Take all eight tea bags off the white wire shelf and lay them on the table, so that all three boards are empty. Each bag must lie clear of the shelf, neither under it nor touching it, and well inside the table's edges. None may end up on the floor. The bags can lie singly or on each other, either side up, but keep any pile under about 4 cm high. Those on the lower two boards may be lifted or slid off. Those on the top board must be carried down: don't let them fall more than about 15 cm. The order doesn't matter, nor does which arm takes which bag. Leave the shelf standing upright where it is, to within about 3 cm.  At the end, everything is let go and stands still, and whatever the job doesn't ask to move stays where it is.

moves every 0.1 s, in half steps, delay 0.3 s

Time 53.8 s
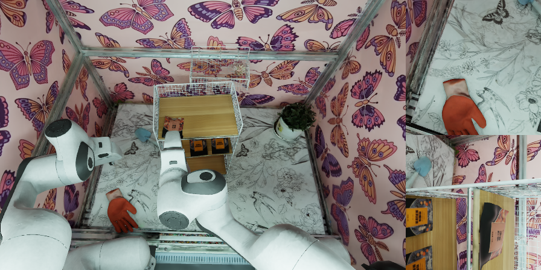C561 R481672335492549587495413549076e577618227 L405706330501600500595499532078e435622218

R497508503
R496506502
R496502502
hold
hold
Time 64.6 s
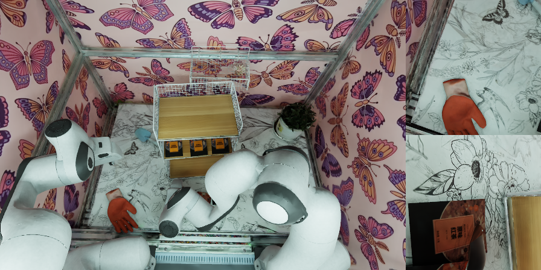C561 R476766317502582558502442582005e552635294 L405706330501600500595499532078e435622218

R500498497499502502540
R501468480500500500540
R504440461500500500540
R532404472508504499530
R564378489517506496519
R602370529526508494500
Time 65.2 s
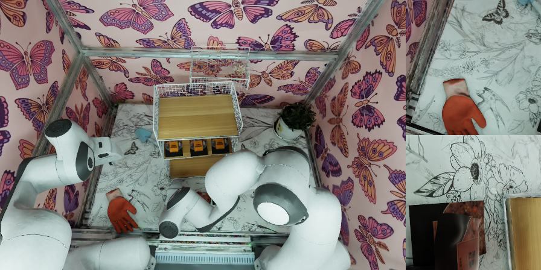C561 R476764316501581558503442581053e553633292 L405706330501600500595499532078e435622218

R626372555533508492500
R639378571536510491500
R641384572538510493500
R636386571536510494500
R631386572535510496500
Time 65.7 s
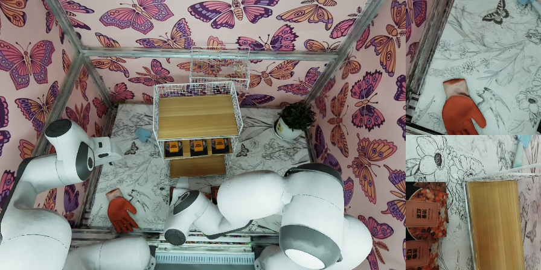C561 R487745318504572570505430572076e561621271 L405706330501600500595499532078e435622218

R625386572537508497500
R619386573537506497500
R601402560531504497500
R582418549524504499500
R548448527514500502500
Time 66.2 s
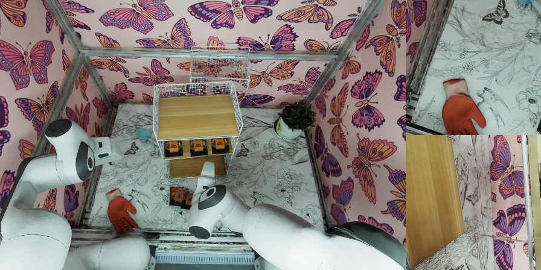C561 R512726333513551585506414551076e569616241 L405706330501600500595499532078e435622218

R518472513505498504500
R500488503
R492496501496496505500
R490498502496496505500
R490496502496498505500
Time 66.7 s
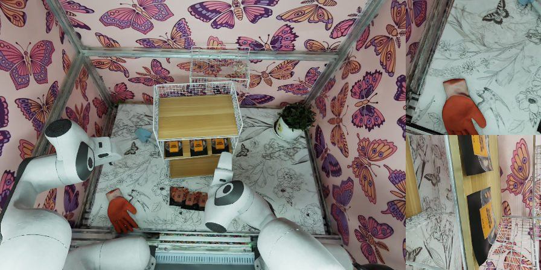C561 R526714340517537591505407537076e571619227 L405706330501600500595499532078e435622218

R492496504
R493494505
R493494505
R493494505
R495496503
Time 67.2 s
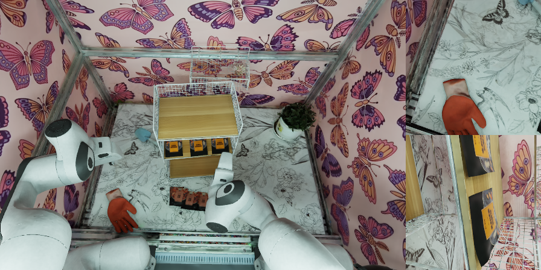C561 R526714340516539591506408538076e571619226 L405706330501600500595499532078e435622218

R496498502
hold
hold
hold
R492518538
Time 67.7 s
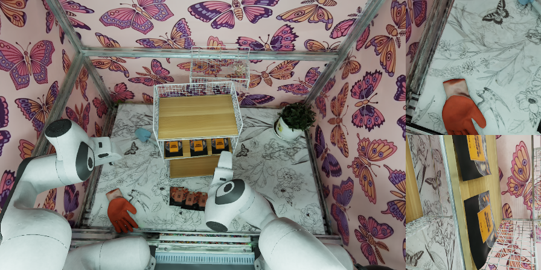C561 R525713341515539591507408538076e571618227 L405706330501600500595499532078e435622218

R482536577
R475552610
R466572629
R465578599493502505500
R468576562492502506500
R475570523495502506500
R480556499
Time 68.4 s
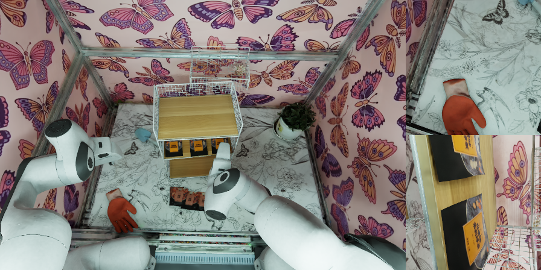C561 R524715353515536592503407536076e569616241 L405706330501600500595499532078e435622218

R485544487
R487538484
R491528482
R495524478
R499518470
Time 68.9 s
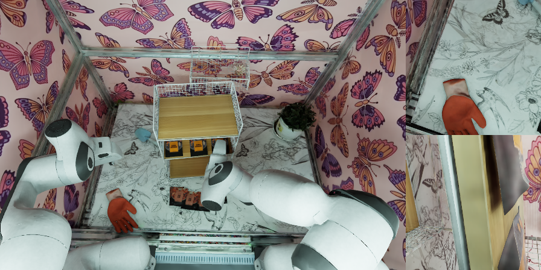C561 R522726358516540590505408540076e569616260 L405706330501600500595499532078e435622218

R500516463
R501516456
R503514450
R506514450
R510514451
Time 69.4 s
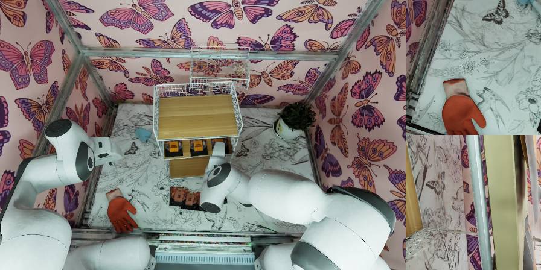C561 R521727357515540590506408540076e569616261 L405706330501600500595499532078e435622218

R512514458
R511514465
R510514469
R511514472
R509514474
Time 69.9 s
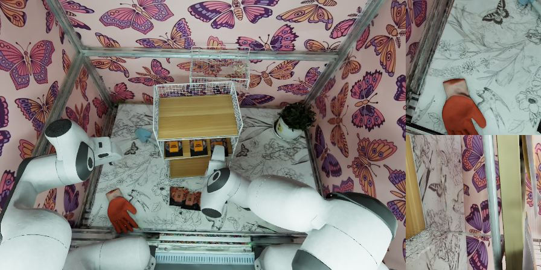C561 R520727353513539591505408539076e568616258 L405706330501600500595499532078e435622218

R509514474
R508512475
R508512478
R507512482
R506512487
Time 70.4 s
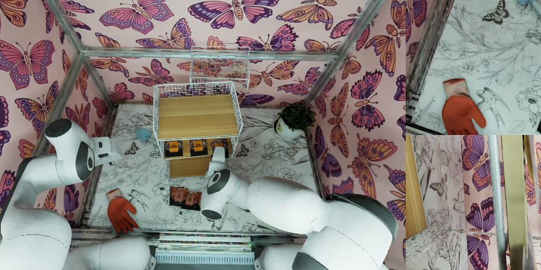C561 R521727352514539591505408538077e568616257 L405706330501600500595499532078e435622218

R506512490
R502492494
R499472502
R504450493498502499460
R507430485498498499460
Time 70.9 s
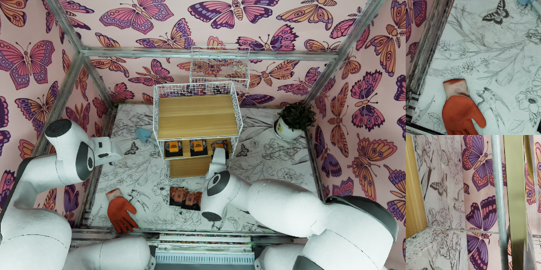C561 R521727351514538591506408538077e568616255 L405706330501600500595499532078e435622218

R507436485498498499460
R509454484497496497460
R508468488498498496480
R506482490494498498493
R505470494494500498495
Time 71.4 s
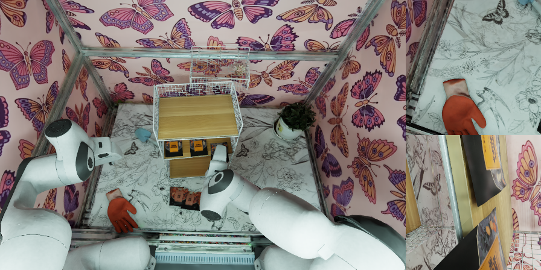C561 R521719350515538591508408537014e568616246 L405706330501600500595499532078e435622218

R504450498494500498500
R503452500
R500462500
R500474500
R502484501
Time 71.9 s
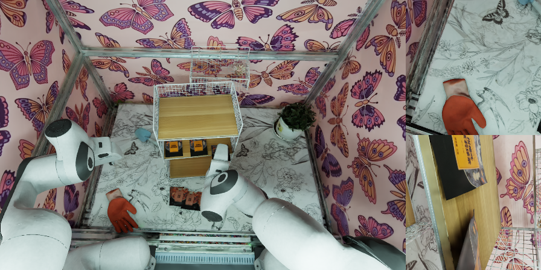C561 R522714349516539591508408538003e569617237 L405706330501600500595499532078e435622218

R500488503
R500486503
R499486504
R497488503
R497490503
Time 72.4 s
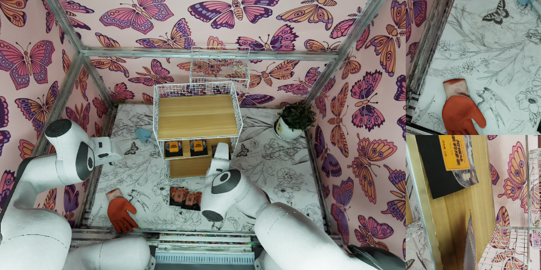C561 R522711348516539591507408538003e569617234 L405706330501600500595499532078e435622218

R496496502
hold
hold
hold
hold
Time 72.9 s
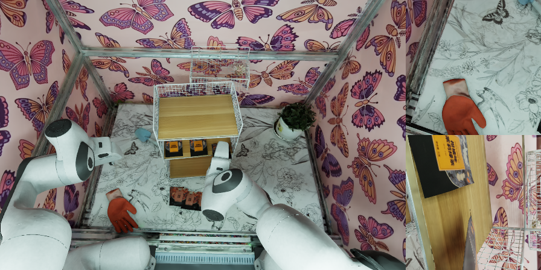C561 R522709348515539591506408538003e570617232 L405706330501600500595499532078e435622218

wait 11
R504502459493500502498
R507502417487502502498
R509524369476504503498
R516538335472504505498
R515586355464506509497
R512634387457508511497
R506672431450510513498
